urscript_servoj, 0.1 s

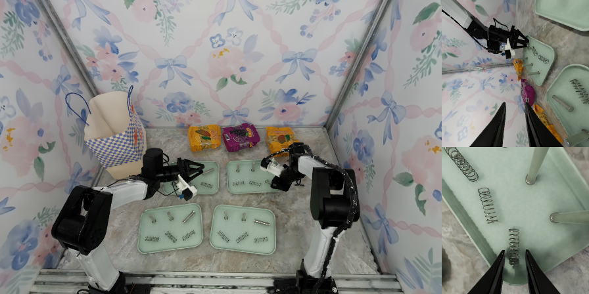R joints -5 113 72 -38 -21 -59, 398 -276 21, 21 35 -91, 83 -56 -2, 32. L joints -18 105 57 25 52 112, 395 35 157, 28 -93 -24, -3 25 -97, 30. Camera -103 -56 878, 64 1 -76, -3 -100 -3
servoj([-0.0845, 1.9740, 1.2595, -0.6549, -0.3705, -1.0270]) # right
rq_move(166) # right
servoj([-0.3183, 1.8378, 0.9956, 0.4372, 0.9104, 1.9559]) # left
rq_move(173) # left

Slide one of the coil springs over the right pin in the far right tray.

servoj([-0.0845, 1.9744, 1.2595, -0.6540, -0.3715, -1.0271]) # right
rq_move(176) # right
rq_move(170) # left
